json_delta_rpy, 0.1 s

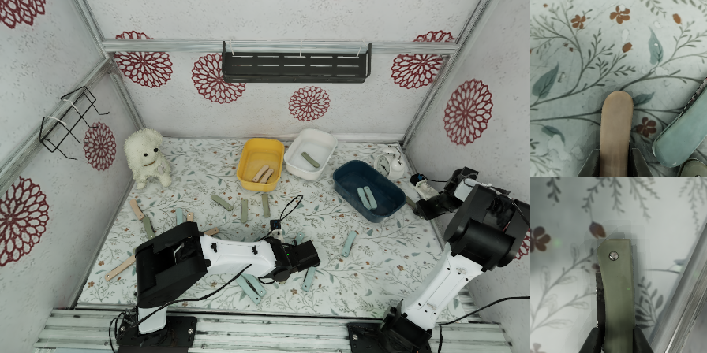R 389 -518 16, 34 4 -94, 38 -92 10, 25. L 211 -9 14, 51 4 -86, 7 -100 0, 22. Camera -102 6 792, 63 3 -77, 3 -100 -1

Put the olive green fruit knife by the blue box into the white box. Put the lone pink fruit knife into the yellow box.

{"right": {"position": {"x": 1.1, "y": -0.4, "z": 0.1}, "rotation": {"roll": -0.3, "pitch": -0.2, "yaw": 0.0}, "grip": 0.00}, "left": {"grip": 0.00}}
